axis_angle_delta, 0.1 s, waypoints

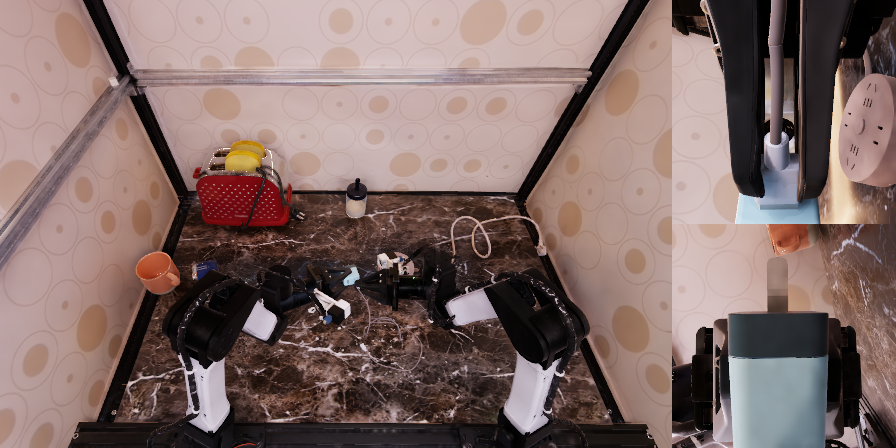R 311 0 134, 8 99 -9, -26 -7 -96, 13. L 342 35 123, 44 -90 -8, -27 -5 -96, 27. Camera -124 62 885, 64 0 -77, 0 -100 1

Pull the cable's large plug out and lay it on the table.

right position: -3.3 0.4 1.0; rotation: 0.20 -0.16 0.97 6.1; gripper: 0.0
left position: 2.5 1.7 -0.5; rotation: 0.11 0.04 0.99 6.1; gripper: 0.0
